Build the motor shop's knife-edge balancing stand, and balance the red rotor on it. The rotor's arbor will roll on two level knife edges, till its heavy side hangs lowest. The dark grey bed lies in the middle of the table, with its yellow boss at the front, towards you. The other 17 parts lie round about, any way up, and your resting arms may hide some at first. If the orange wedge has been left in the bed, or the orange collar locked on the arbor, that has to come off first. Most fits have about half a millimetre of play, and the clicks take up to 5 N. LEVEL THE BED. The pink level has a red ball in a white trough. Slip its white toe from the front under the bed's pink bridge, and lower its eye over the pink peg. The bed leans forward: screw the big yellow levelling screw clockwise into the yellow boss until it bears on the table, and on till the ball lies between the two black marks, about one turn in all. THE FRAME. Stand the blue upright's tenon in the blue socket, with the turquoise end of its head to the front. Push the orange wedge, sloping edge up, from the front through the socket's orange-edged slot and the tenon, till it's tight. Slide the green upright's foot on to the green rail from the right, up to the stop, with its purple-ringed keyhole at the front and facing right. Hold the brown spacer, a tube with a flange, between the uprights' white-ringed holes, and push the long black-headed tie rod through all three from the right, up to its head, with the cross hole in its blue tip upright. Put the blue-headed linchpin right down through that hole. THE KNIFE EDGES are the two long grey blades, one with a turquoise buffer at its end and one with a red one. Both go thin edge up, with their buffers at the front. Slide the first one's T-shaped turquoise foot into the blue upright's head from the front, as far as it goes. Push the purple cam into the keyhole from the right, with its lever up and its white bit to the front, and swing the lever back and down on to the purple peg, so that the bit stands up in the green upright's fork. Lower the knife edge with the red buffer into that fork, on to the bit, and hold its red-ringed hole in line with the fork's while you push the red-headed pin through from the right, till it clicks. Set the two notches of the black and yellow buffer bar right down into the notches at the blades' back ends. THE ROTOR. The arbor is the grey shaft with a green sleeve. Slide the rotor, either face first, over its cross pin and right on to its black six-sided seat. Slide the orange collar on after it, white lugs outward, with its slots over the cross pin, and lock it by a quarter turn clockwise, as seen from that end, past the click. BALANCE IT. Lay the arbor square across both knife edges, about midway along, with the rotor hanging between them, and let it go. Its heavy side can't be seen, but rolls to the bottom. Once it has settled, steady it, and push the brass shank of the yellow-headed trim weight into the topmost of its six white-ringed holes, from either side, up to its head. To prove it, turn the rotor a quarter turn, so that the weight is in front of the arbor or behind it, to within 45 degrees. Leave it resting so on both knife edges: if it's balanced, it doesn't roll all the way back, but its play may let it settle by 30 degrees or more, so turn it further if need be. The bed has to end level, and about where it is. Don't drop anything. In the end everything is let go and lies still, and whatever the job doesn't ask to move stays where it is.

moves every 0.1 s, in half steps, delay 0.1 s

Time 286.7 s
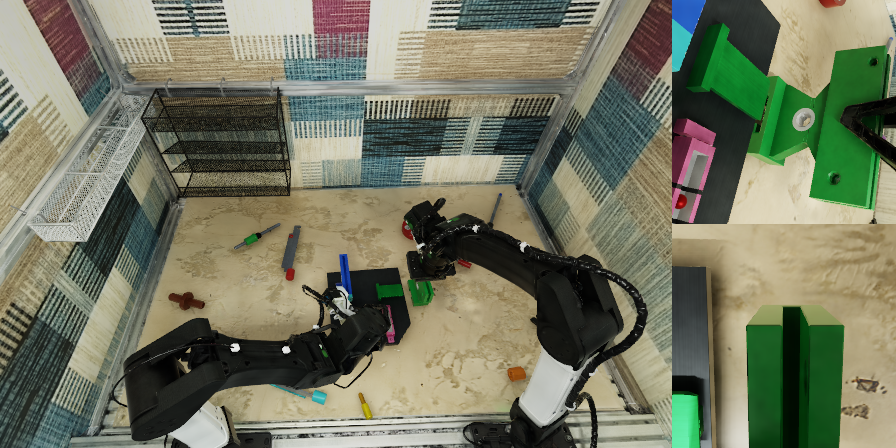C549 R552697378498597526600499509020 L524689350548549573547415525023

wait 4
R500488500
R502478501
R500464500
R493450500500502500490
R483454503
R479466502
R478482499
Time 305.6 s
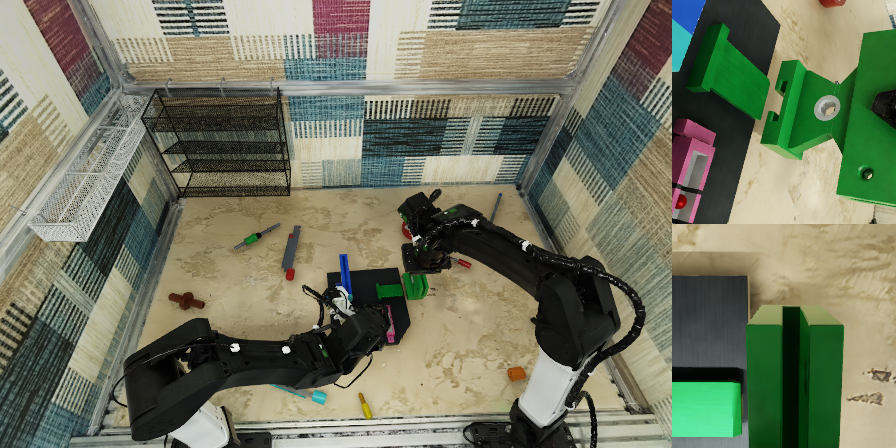C549 R548691378498596527600500507020 L524689350548549573547415525023

R497508498
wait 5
R498500499
R497500498
R498500496
R498500496
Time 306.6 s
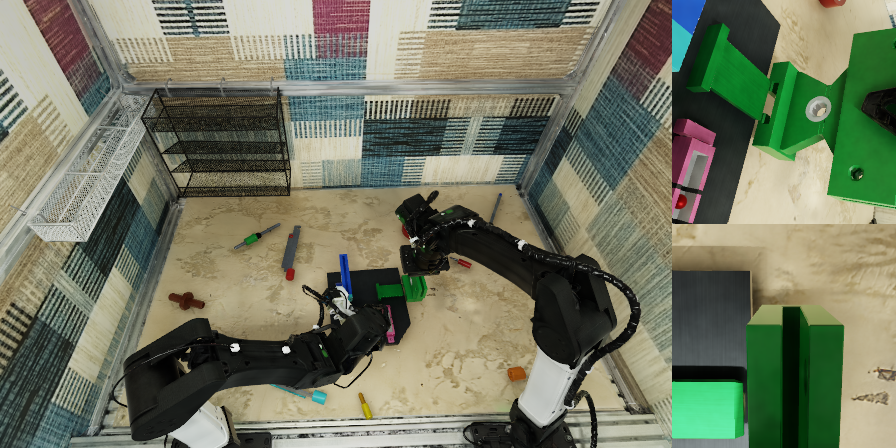C549 R547692377498597526600500508020 L524689350548549573547415525023

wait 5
R498502496
R496504495
R494504495
R491504496
R491504499500500503490
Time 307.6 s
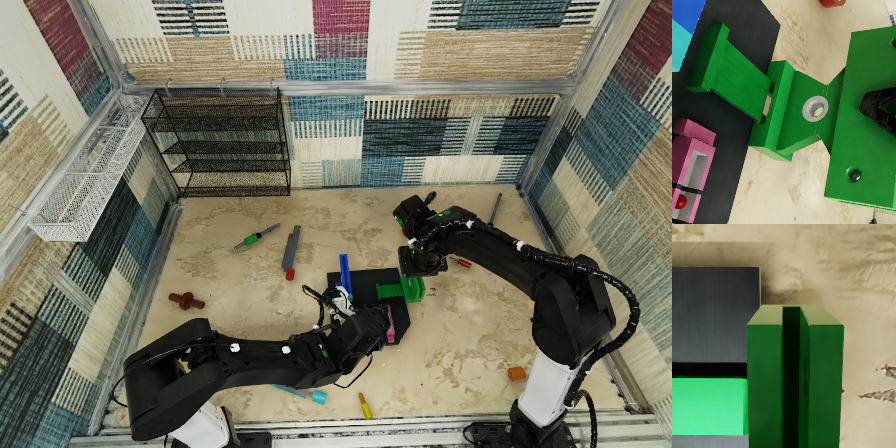C549 R546692377498597526600500508020 L524689350548549573547415525023

R491506499499500504490
R491506499
R491506499
R491506499
R491506499
R491506499
R493504500
R496504499
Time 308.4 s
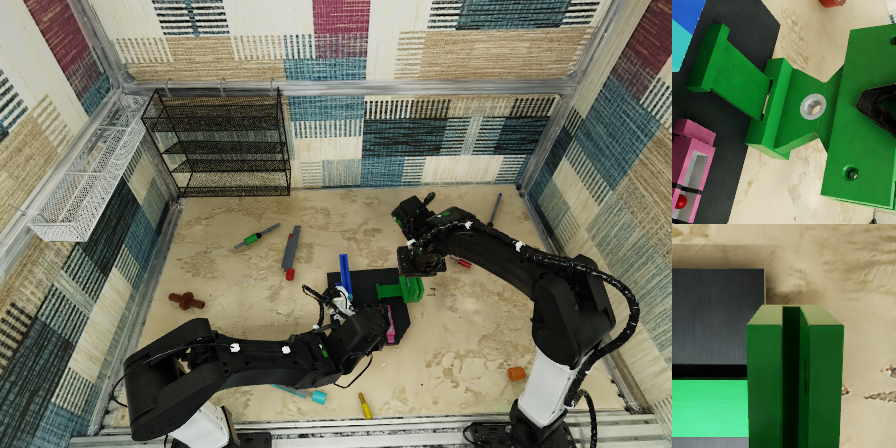C549 R546692377498596526600500508020 L524689350548549573547415525023

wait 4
R500502500498500503490
R500502500498500506490
R493502500498500506490
R486502499498500506490
R477502498498500506490
R472502497498500506490
R471502499498500506490
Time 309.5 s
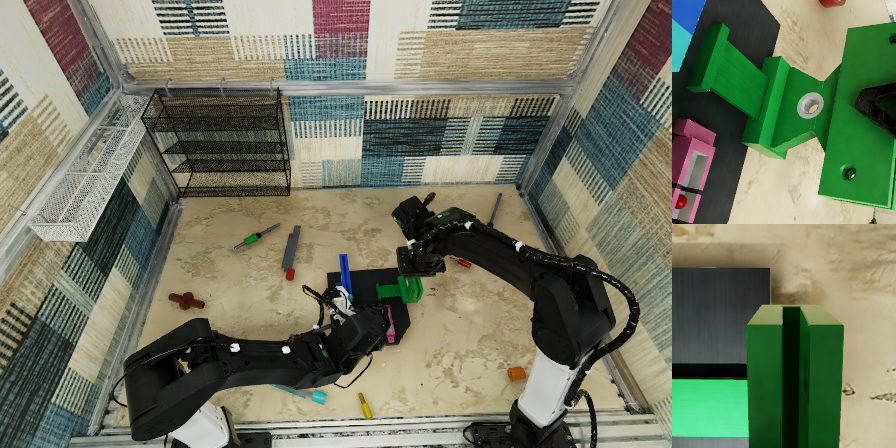C549 R545692377497597526600501507020 L524689350548549573547415525023

R467502498498500506490
R460502498498498506490
R460502498499498509490
R455502497497498510490
R452502498497498510490
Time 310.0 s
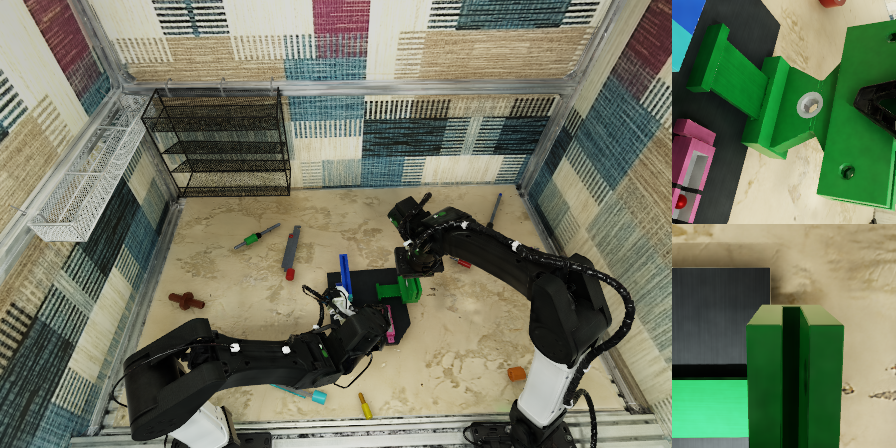C549 R545692377499597526600499507020 L524689350548549573547415525023

R452502498499498512490
R455502497498498513490
R460502498498498513490
R460502498498498513490
R460502498498498513490
R460502498498498513490
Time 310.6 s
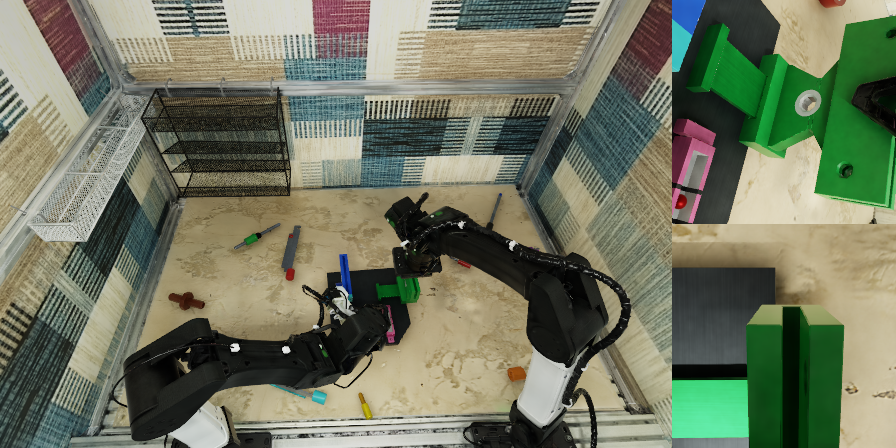C549 R544692377500597526600498507020 L524689350548549573547415525023

R461502499498498513490
R462502498498498513490
R462502498498496513490
R464502499498496513490
R464502499498496513490
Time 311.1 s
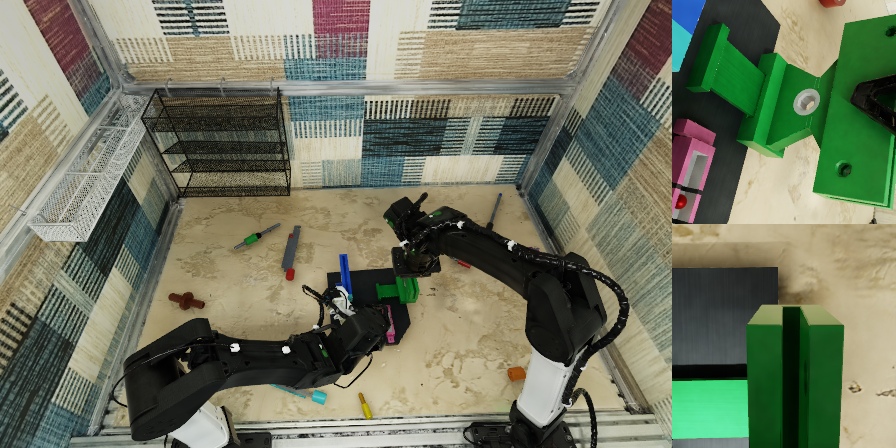C549 R543692377500597526600498506020 L524689350548549573547415525023

R467502498498496513490
R468502499498496513490
R468502499498496513490
R468502499498496513490
R471502499499496512490
R487502501
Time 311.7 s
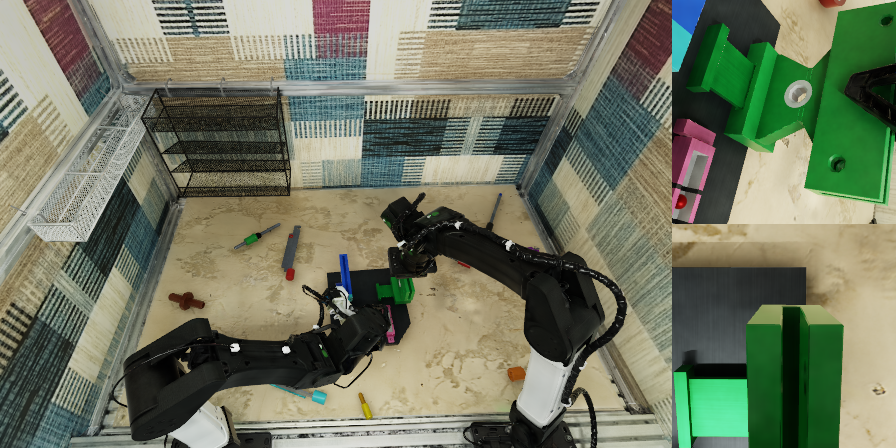C549 R540692376497597526600501507020 L524689350548549573547415525023

R490502500
R492502501
R492502501
R492502501
R492502501
R492502501
R492502501
R492502501
R492502501
R492502501
R496502499
R500502500500500507490
R496502499500500507490
R488502499500500507490
R481502499500500507490
R474502498500500507490
R467502498500500507490
R461502496500500507490
R456502496500500507490
R458502497500500507490
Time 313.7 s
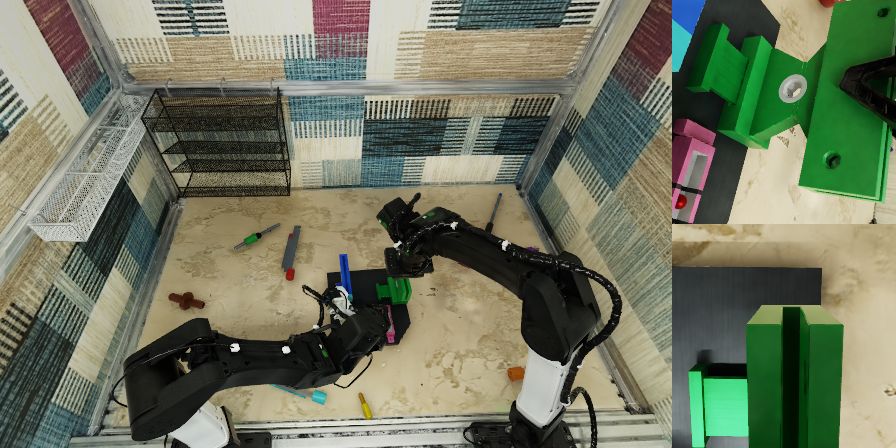C549 R538692376497597526600501508020 L524689350548549573547415525023

R462502498499502509490
R468502497499502509490
R470502498498502506490
R470502498498502506490
R468500497498502506490
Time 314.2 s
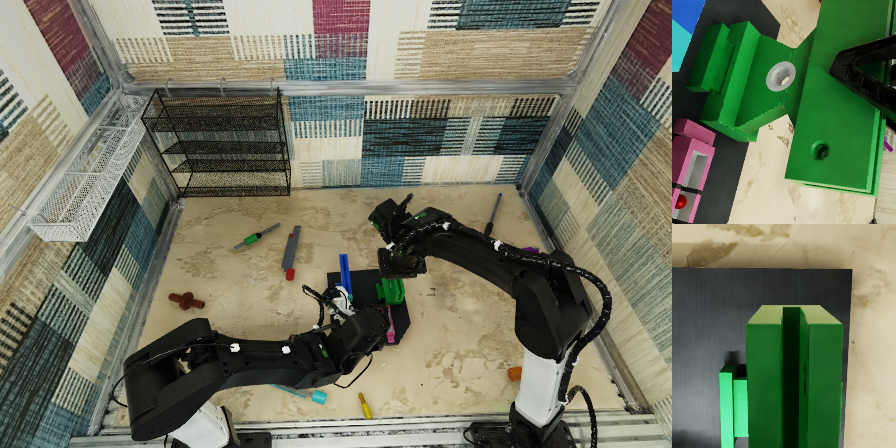C549 R534692376496597526600502508020 L524689350548549573547415525023

R471502496500500507490
R478502496498500506490
R481502499498500506490
R481502499498500506490
R482500497500500507490
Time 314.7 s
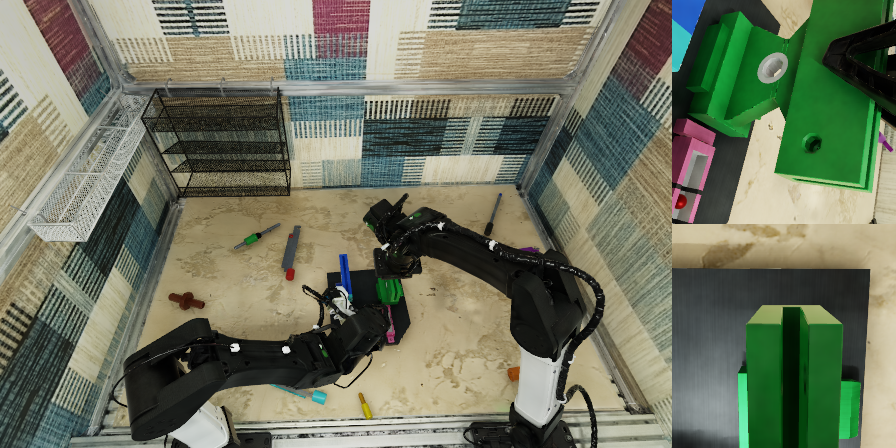C549 R532692376496597526600502508020 L524689350548549573547415525023

R482502497500500507490
R482502497500500507490
R482502497498500506490
R482502497498500506490
R482502497500500507490
R482502497500500507490
R482502497500500507490
R482502497498500506490
R482502497500500507490
R488502499499500504522
R496502499499500502522
R503500500501500498516
R519498501500502493500
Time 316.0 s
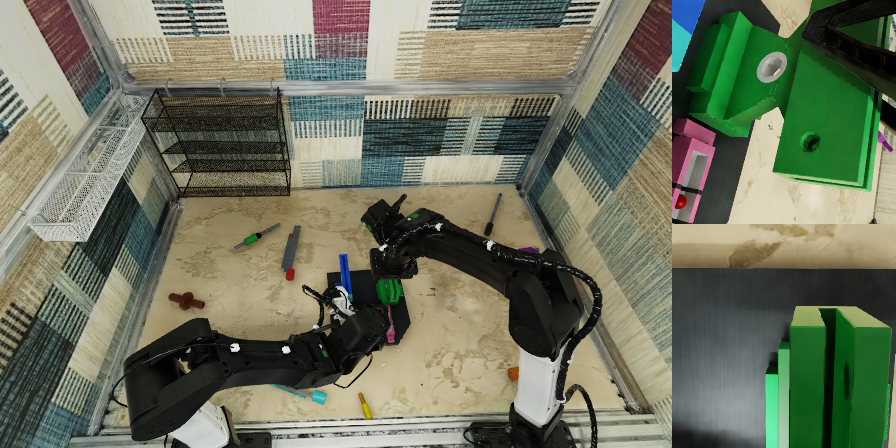C549 R529693376492596525600506508041 L524689350548549573547415525023

R519498501501502491500
R519498501501500491500
R519498501501500491500
R519498501501500491500
R519498501501500491500
R517498500501500491500
R517498500500500493500
R517498500500500493500
R517498500500500493500
R517498500500502493500
R517498500500502493500
R516498499500502493500
R513498499
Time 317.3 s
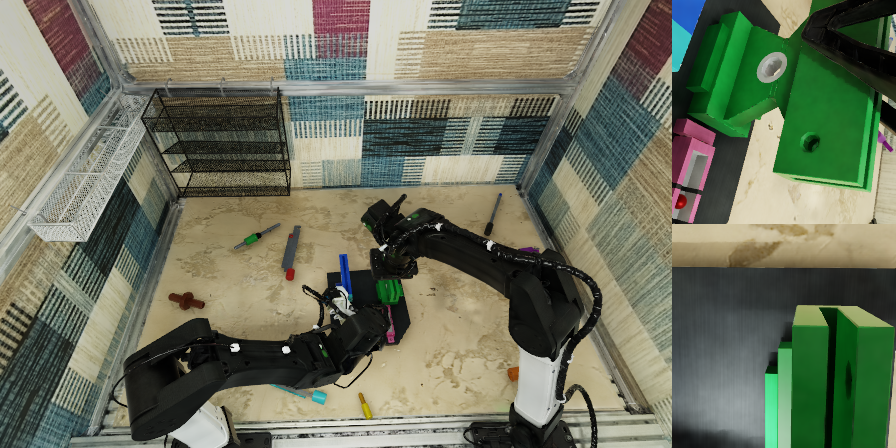C549 R529693376493597525600505508041 L524689350548549573547415525023

R512498501
R510498503
R509500501
R506500502
hold
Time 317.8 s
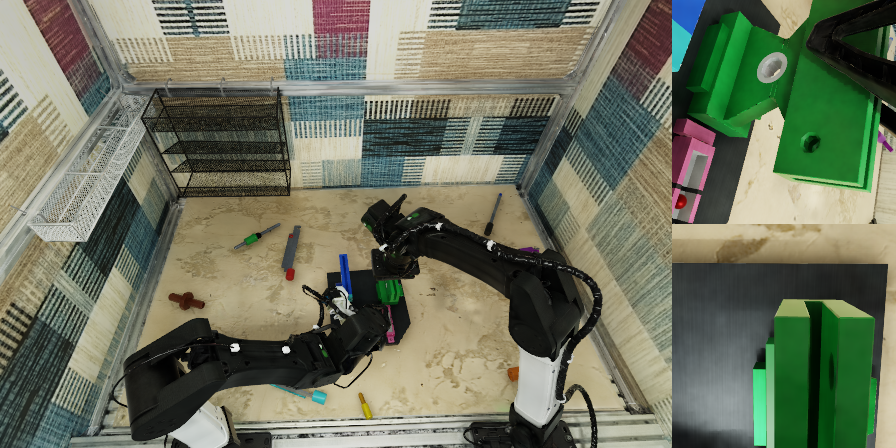C549 R530692375495597525600503508041 L524689350548549573547415525023

hold
hold
hold
R501496498499500502512
R500490497499500502512
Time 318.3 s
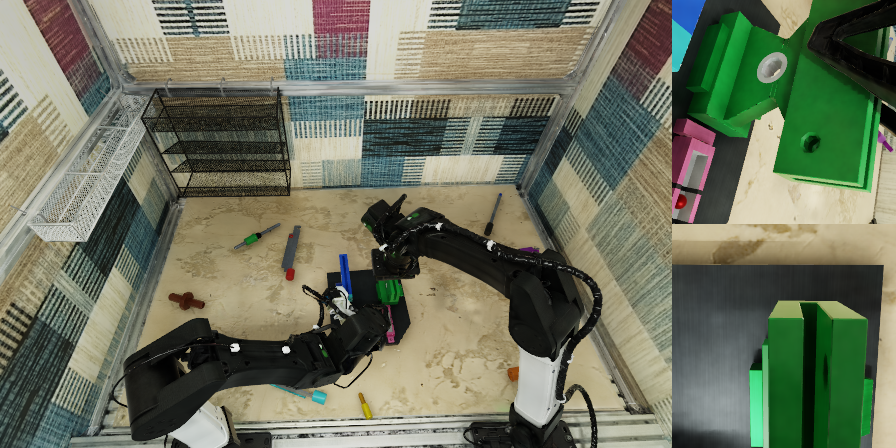C549 R531692375495597525600503508044 L524689350548549573547415525023

R501476491499500502506
R501460488
R507442493499498502500
R513426499499496502500
R525404520500492503500
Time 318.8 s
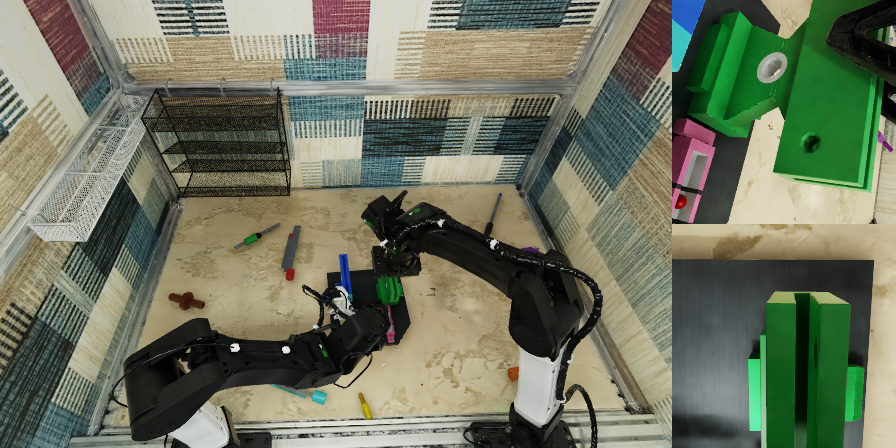C549 R531688375496597524600502508053 L524689350548549573547415525023

R536394536500488503500
R549394562505484504500
R551408573506480505500
R555452584509476504500
R557484593514474505500
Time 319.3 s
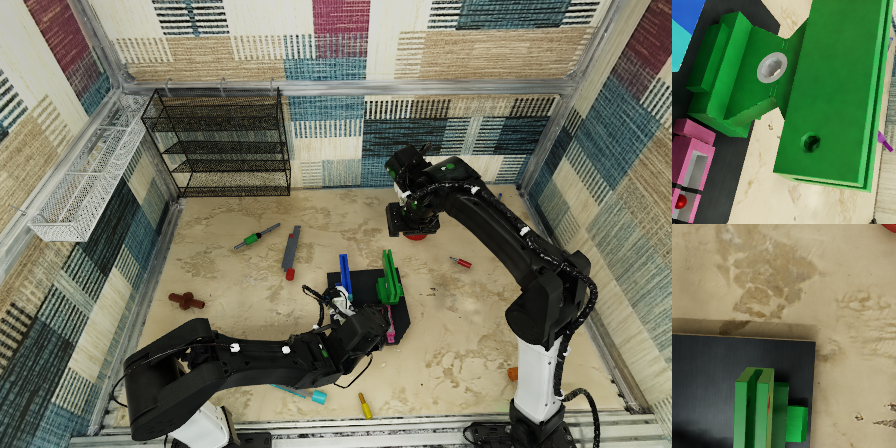C549 R539664390491593535599505513053 L524689350548549573547415525023

R569520596514472501500
R569536609520472502500
R576546609523474502500
R582552606524476500500
R590550602526476499500
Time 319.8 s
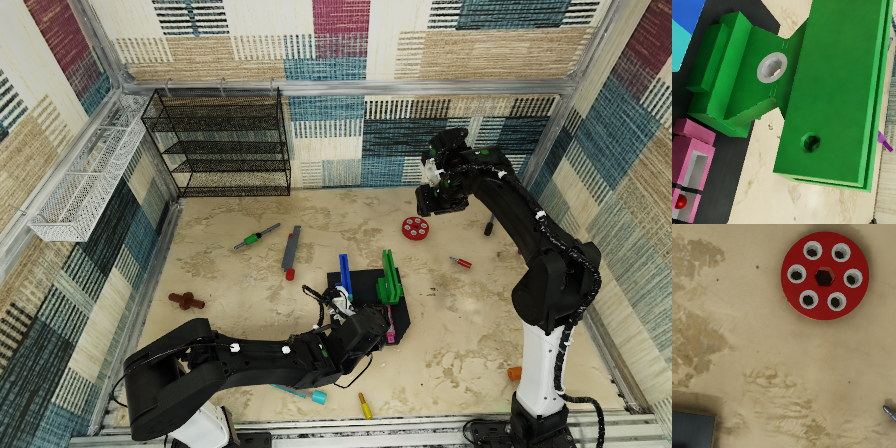C549 R558668407490591541598501522053 L524689350548549573547415525023

R595546598530476497500
R602544588531476495500
R606542582532476493500
R612540571530478492500
R615540563530480489500
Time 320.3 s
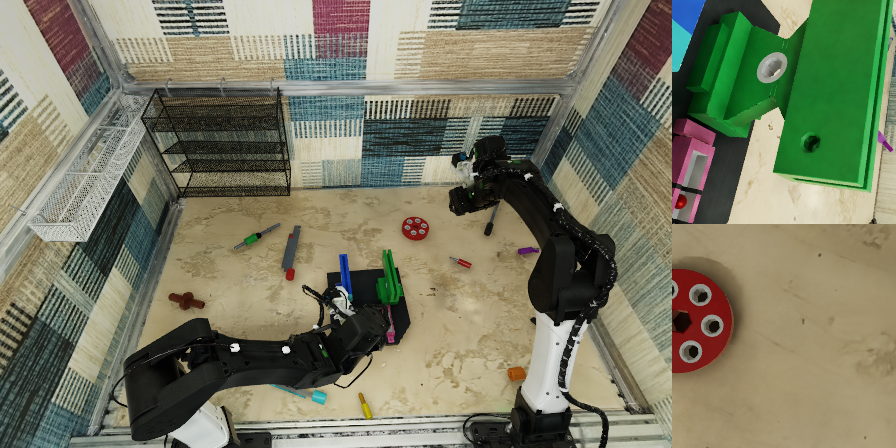C549 R584679421493586550596492528053 L524689350548549573547415525023

R611540548527482490500
R606540537524484490500
R587534526520486492500
R575530519517488493500
R548522515515490496500
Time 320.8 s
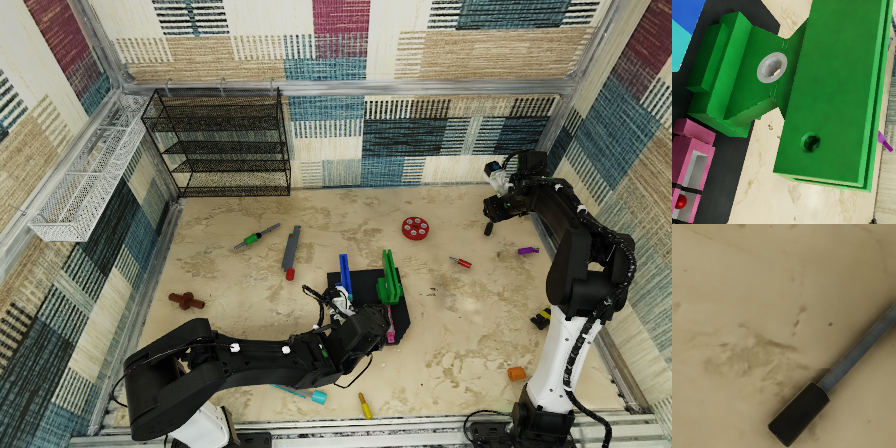C549 R609688425498582557593481530053 L524689350548549573547415525023

R531518512513490499500
R513512512510492503500
R503510512509492504500
R496508512506494505500
R493508510505494506500
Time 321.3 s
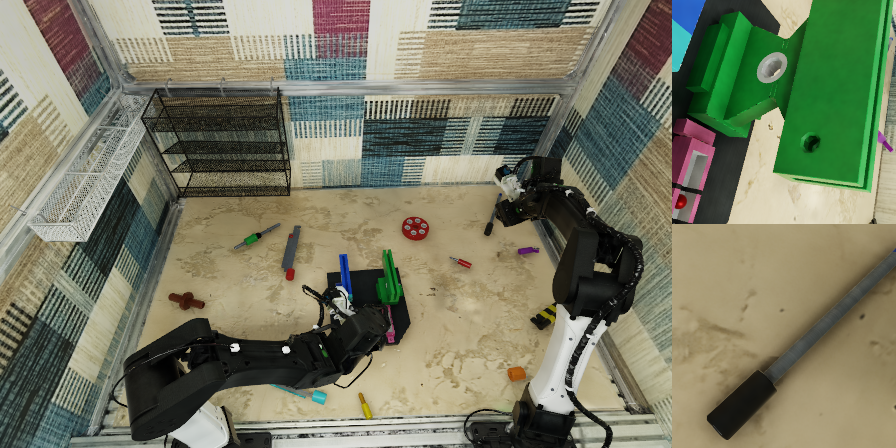C549 R617690425500581559592477531053 L524689350548549573547415525023

R491508509505494506500
R491506509505496506500
R493504507505496506500
R494504505504496505500
R496504505
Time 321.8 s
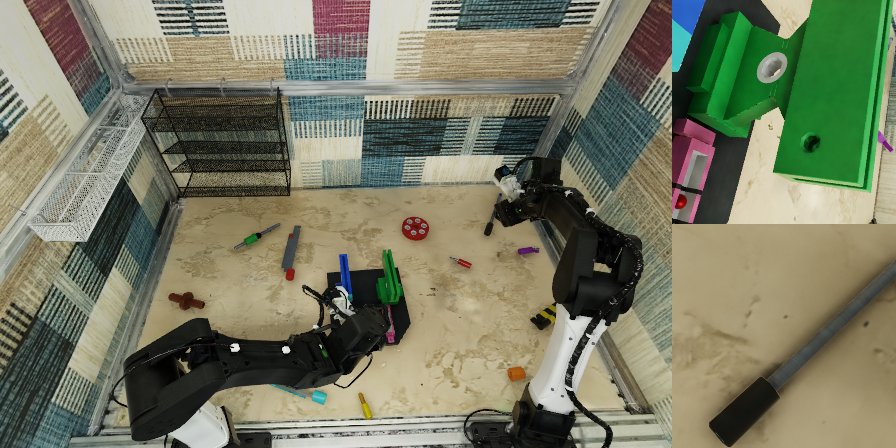C549 R616691426498580560592477532053 L524689350548549573547415525023

R498504503
hold
hold
hold
hold
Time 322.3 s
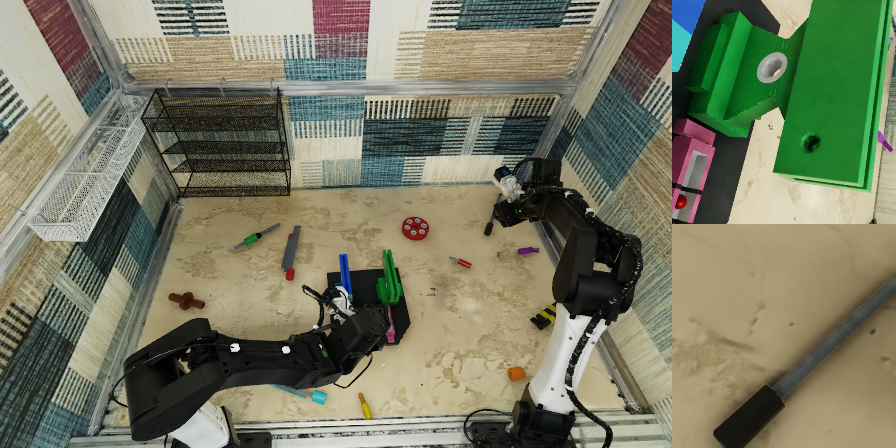C549 R615692427497579561592479533053 L524689350548549573547415525023

R500502497499506502500
R497506498496512505500
R494514495492528511500
R490520493488542516500
R491528489484556518500
R485532487482564519500
R486532482482570519500
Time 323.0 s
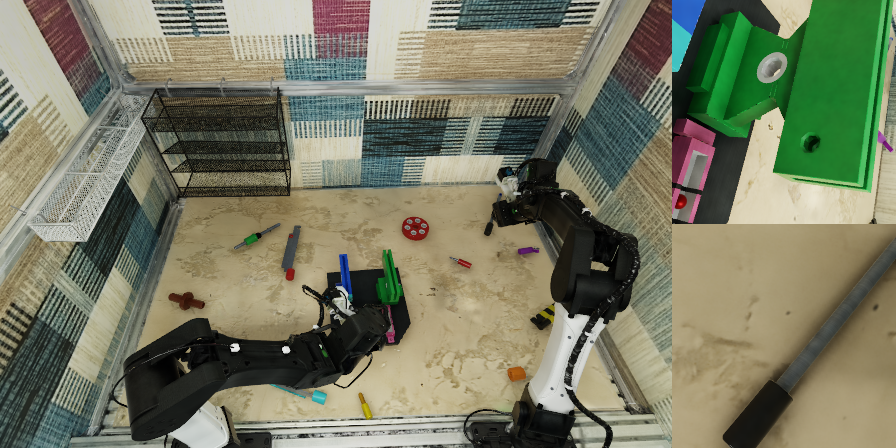C549 R615694426501581558598487516053 L524689350548549573547415525023

R490530480483576520500
R494522481488578516500
R497514483491578513500
R495510486494572508500
R490508490495564506500
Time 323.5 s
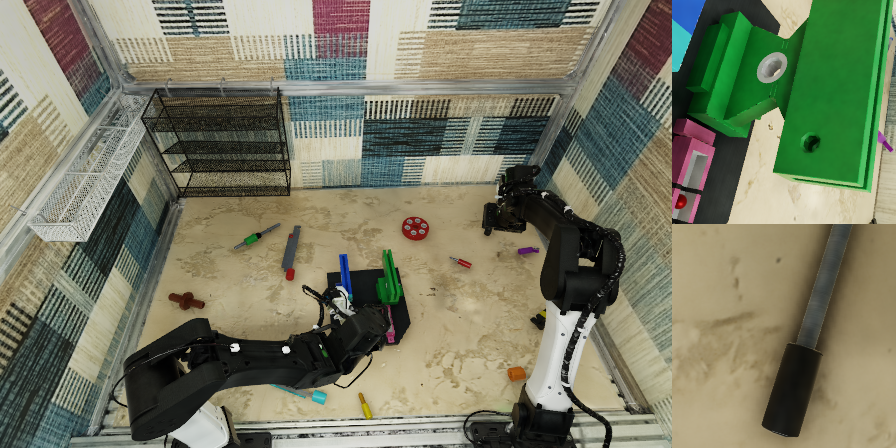C549 R611701423511587548597500477053 L524689350548549573547415525023

R494504495498548503500
R496500499500536500500
R504500505502522497500
R506500512504514495500
R509512519502510494500
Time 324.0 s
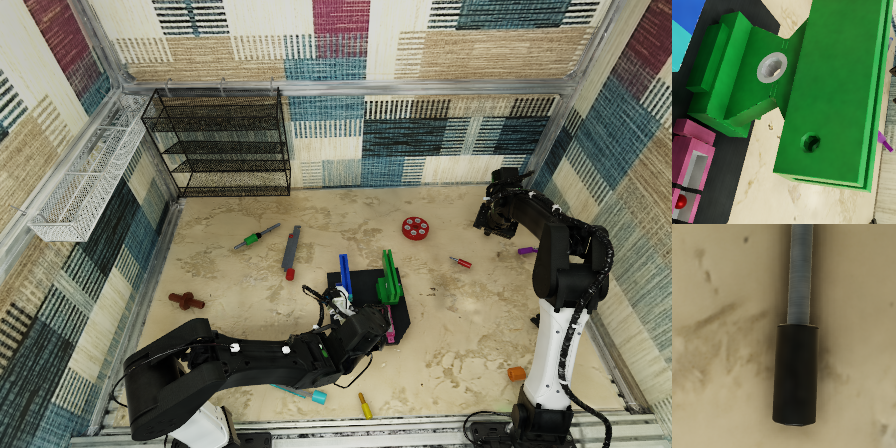C549 R609705422518589543590503456053 L524689350548549573547415525023

R511520525503508492500
R516526529503506492500
R518526530503506492500
R519518528505506494500
R517512527505504494500
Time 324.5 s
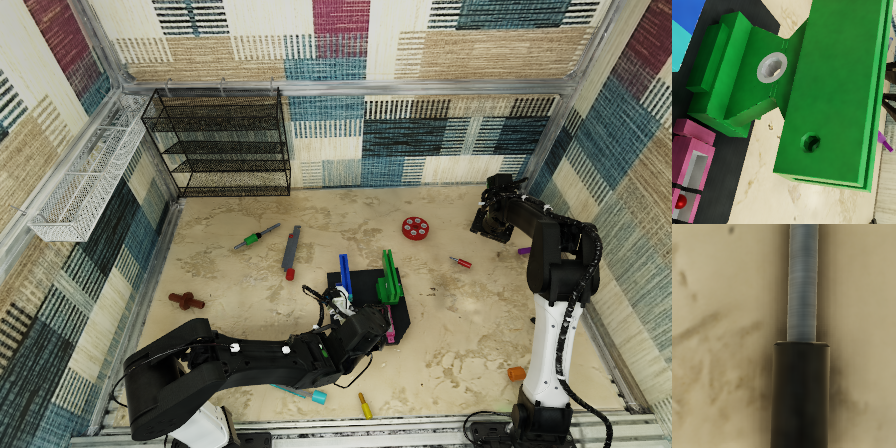C549 R610713425518589541589503455053 L524689350548549573547415525023

R515502523505504494500
R516496522505504494500
R516490516505504494500
R515492511502504494500
R513492509502504494500
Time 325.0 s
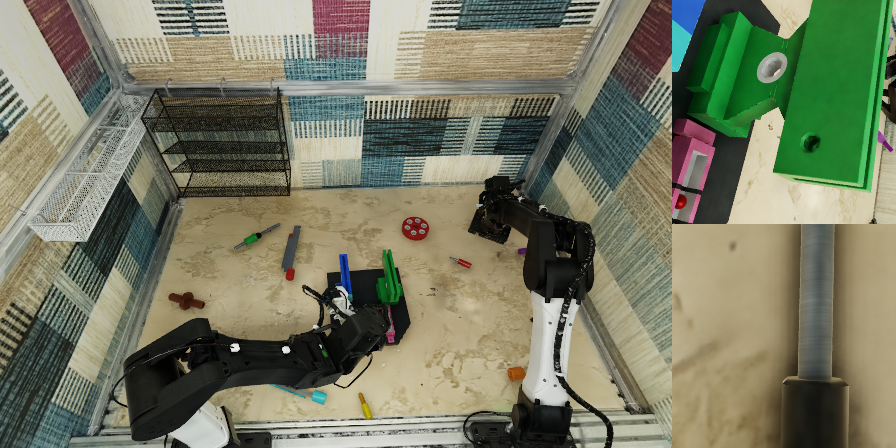C549 R610716427518589542589503455053 L524689350548549573547415525023

R514492508502504494500
R513492507502504494500
R513492507502504494500
R513492507502504494500
R509492504501504496500
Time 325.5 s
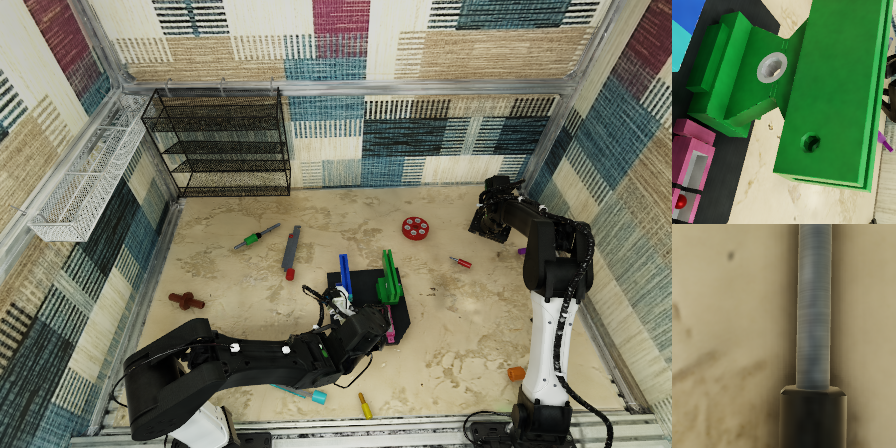C549 R611716428519589542589502454053 L524689350548549573547415525023

R506494502
R503496500
R501500496
R499502494
R499502494
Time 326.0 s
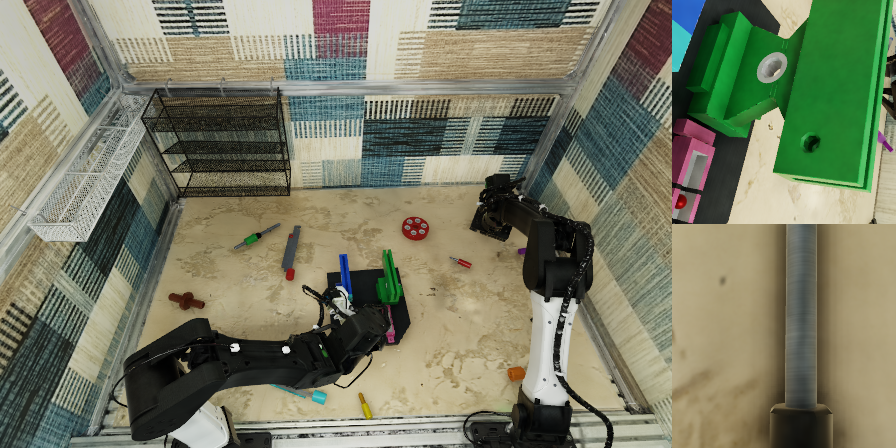C549 R612715429522588543588501453053 L524689350548549573547415525023

R498502496
hold
hold
hold
hold
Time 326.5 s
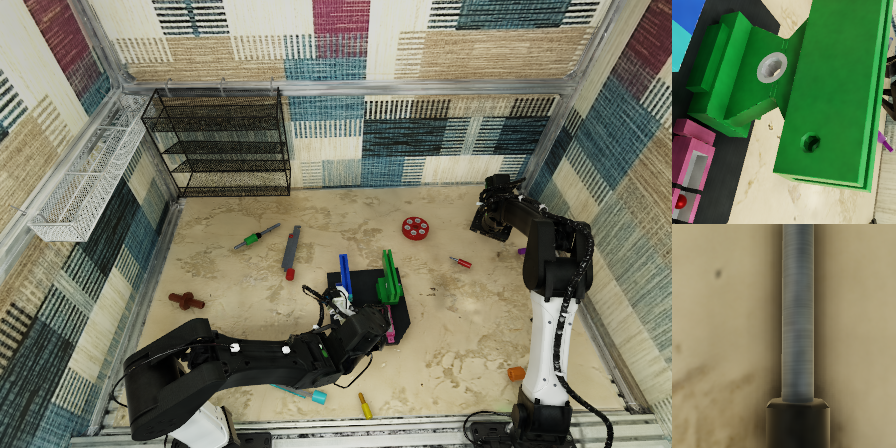C549 R612715428522588542588501453053 L524689350548549573547415525023

hold
R500500500500500500460
R500500500500500500460
R500500500500500500473
R500500500500500500488
R500500500500500500488
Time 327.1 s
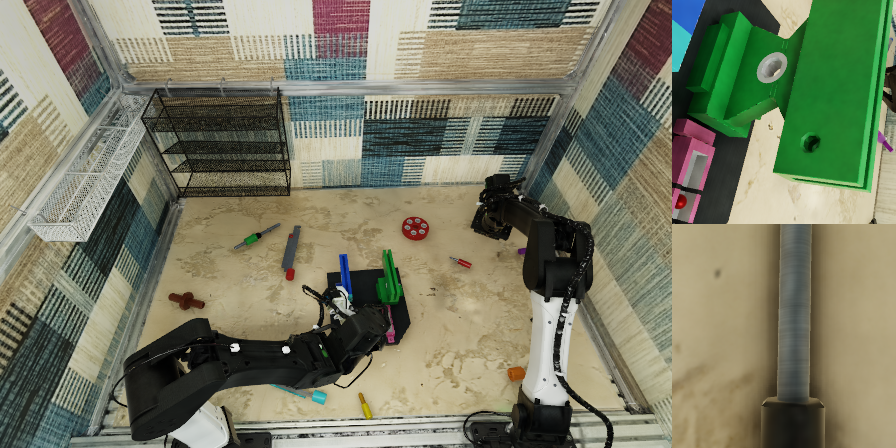C549 R612715428522588542588501453018 L524689350548549573547415525023

R500500500500500500489
hold
hold
hold
hold
R500496500 L503484502499498502524
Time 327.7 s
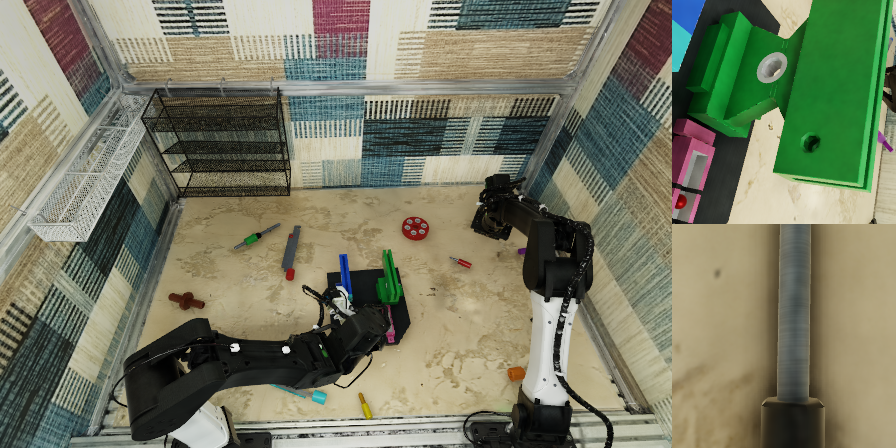C549 R612715428522588542588501453018 L524689350548549573547415525023

R500492500 L504466505499498502524
R500482500 L501426513500498507513
R500474500 L496390519502498511500
R500468500 L477394532502500524500
R499462502 L455422542504500540500
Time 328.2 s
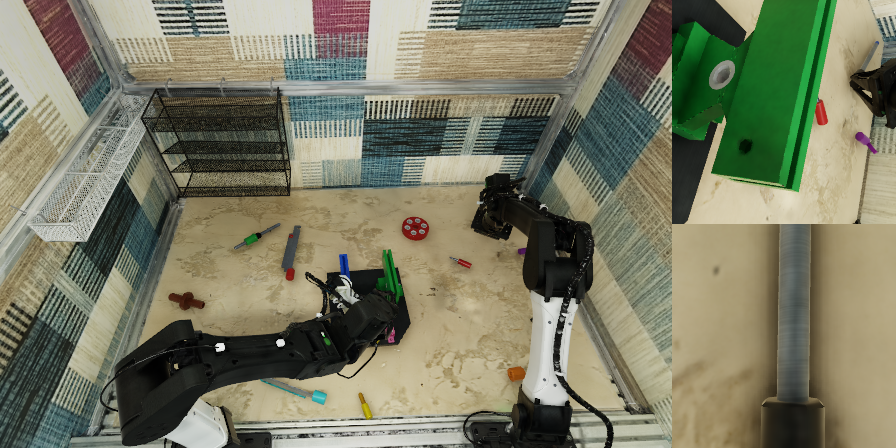C549 R612715428522589541588500453018 L525677352547548574548416525046

R499462504 L431486554497502562500
R499460504 L420528560494506577500
R500460507506500499490 L414546564490510582500
R500462507507500500490 L413556563485514585500
R500462510508500499490 L409554555479518584500
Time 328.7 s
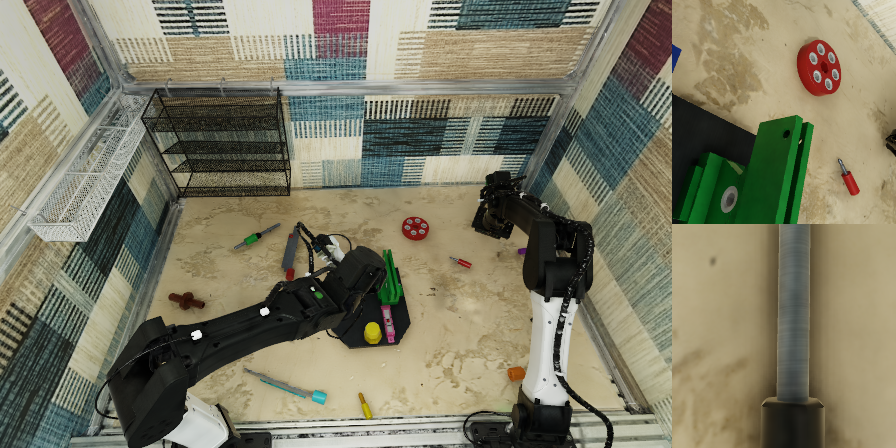C549 R612714427522590539588499453018 L513669367528559576571434525046

R500464510508498499490 L404546551476520581500
R500464510508498499490 L396540546472522576500
R500464510508500499490 L391538542467522573500
R500464510508500499490 L387538534463524569500
R500466510508500499490 L383536529458524566500
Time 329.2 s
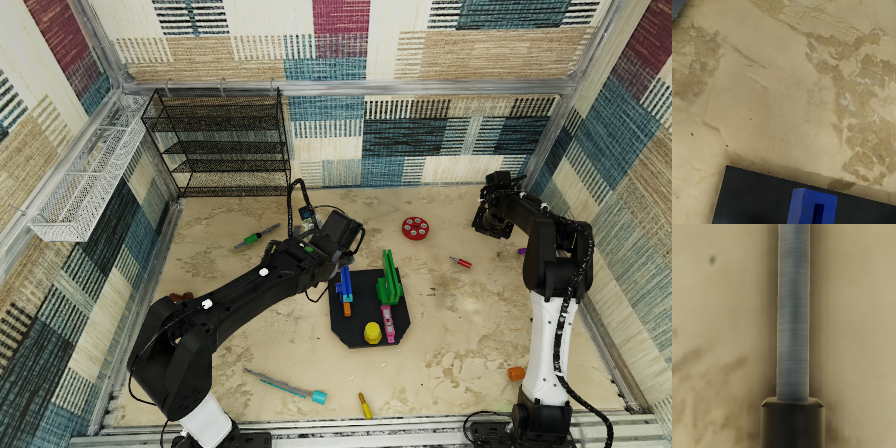C549 R612714427522590538588499453018 L493673381503574567593473526046

R500468510508498499490 L378534518453526562500
R500476507506500499490 L375532513449526557500
R501488506 L371532501444526551500
L367530493441528548500
R500508497 L367528483438528542500
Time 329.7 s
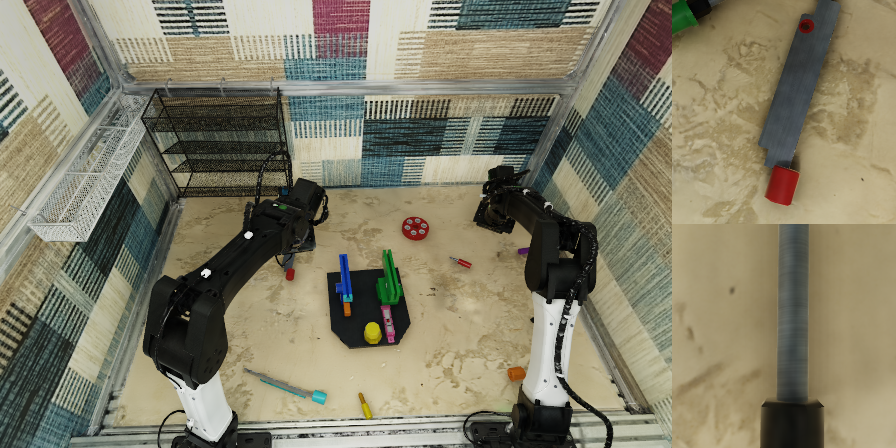C549 R612709428522588542588501453018 L468675390482585549598510520046

R500508497 L368524479435530535500
R500508497 L368528471436530528500
R500508497 L369532467435530522500
R500508497 L370548451432530515500
R500508497 L374558442430530509500
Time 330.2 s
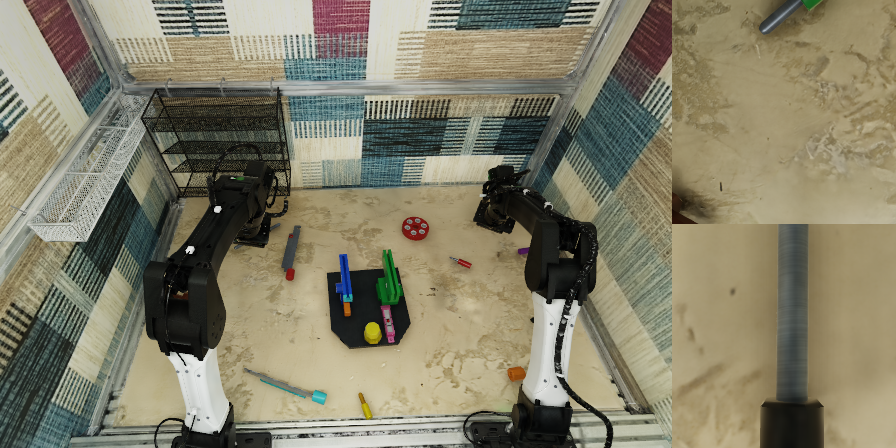C549 R612708428522588542588501453018 L439678391469592524595531502046

R500508497 L383564433432526502500
R500508497 L393560430436522496500
R500508497 L414550435444518492500
R500508497 L430540440454514489500
R501508498 L452530451464510489500
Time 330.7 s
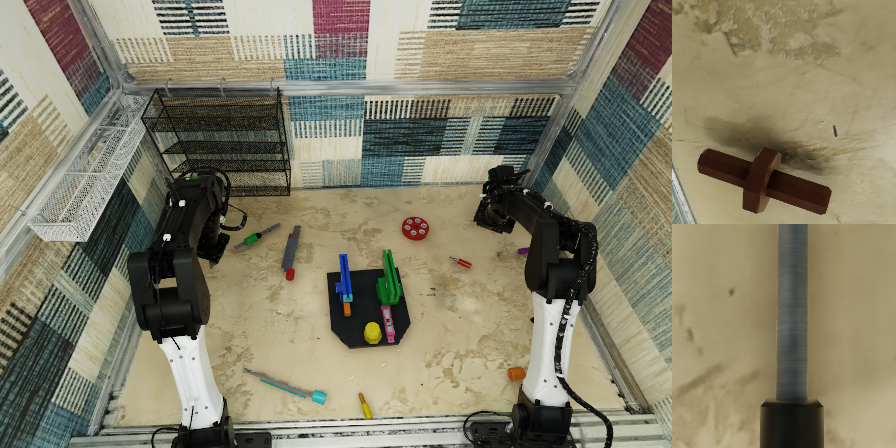C549 R612708428522588542588501453018 L414688383469595496594530483046

R500508497 L470524456470508491500
R500506497 L487518466476506492500
R500506497 L497516473480504493500
R500506497 L502512477483502493500
R500506497 L504512478485500494500
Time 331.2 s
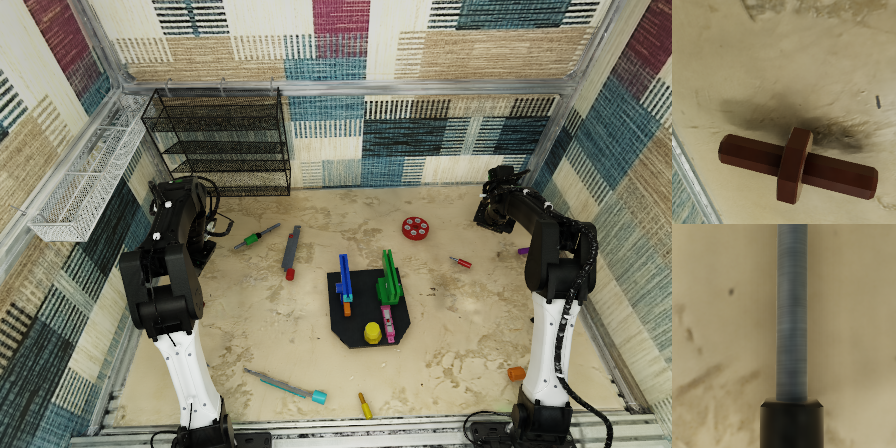C549 R612708428522588542588501453018 L408690379471595490594527477046

R500506497 L504510478486498495500
R500506497 L504510478486498495500
R500506497 L504512478486498495500
R500506497 L504512478486498495500
R501506498 L504510481486498495500
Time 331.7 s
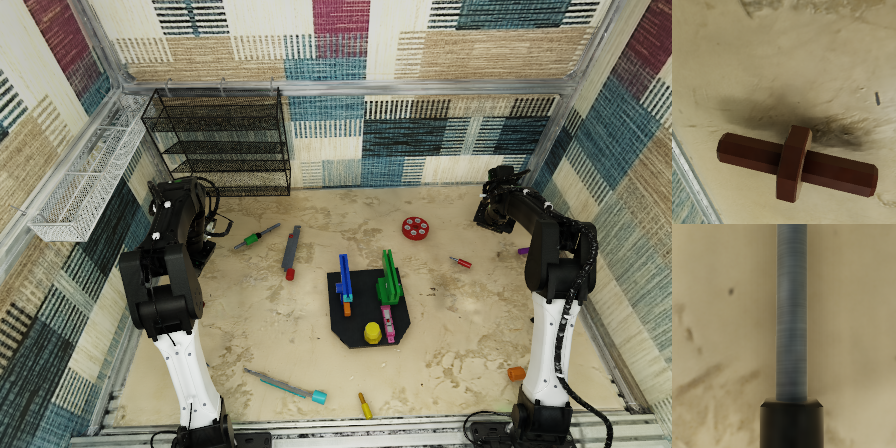C549 R612708428522588542588501453018 L408691379471595488594525477046

R501506498 L503506485490500497500
R498506499 L503500492
R498506499 L501498496
R498506499
R501504498
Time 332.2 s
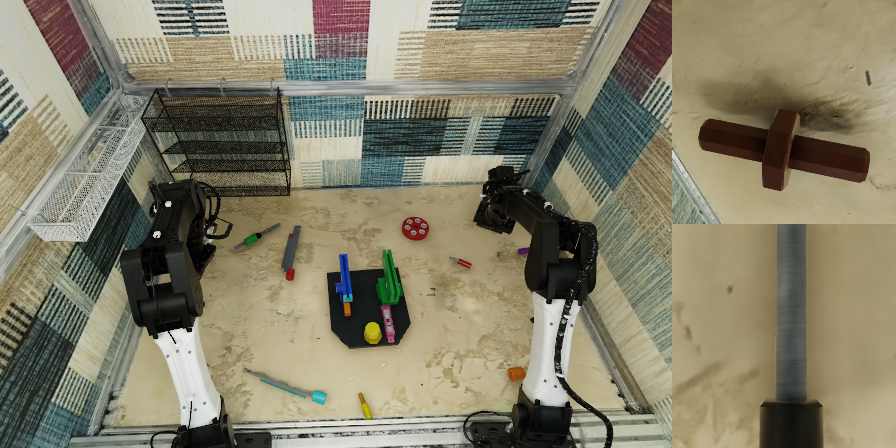C549 R612709428522588542588501453018 L408692377473595483594523476046

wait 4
L499494502501500498500
L498488503500500497500
L495492504495502489500
L492502501491504486500
L490524500486506478500
L491538499484506474500
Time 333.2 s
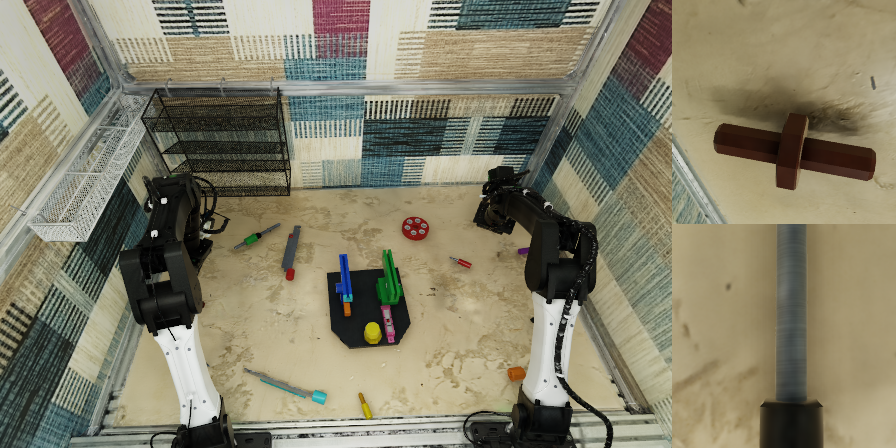C549 R612709428522588542588500453019 L407690379476596483595519475046

L491550499486506475500
L492558497489506475500
L498548496492506480500
L500538500496506485500
L502530504499504492500
